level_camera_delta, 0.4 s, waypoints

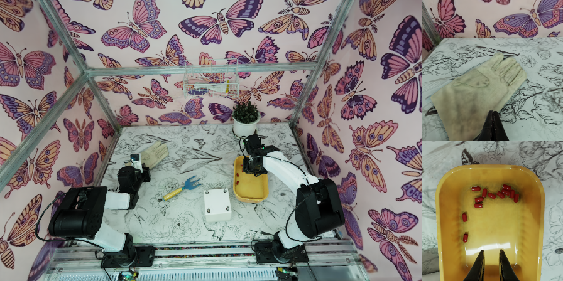R 182 757 464, 5 94 34, 99 -1 -11, 18. L -354 782 509, -4 37 93, 100 1 3, 0. Camera 874, -1 76 65, 100 2 0

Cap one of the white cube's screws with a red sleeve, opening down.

R493497496494501501499
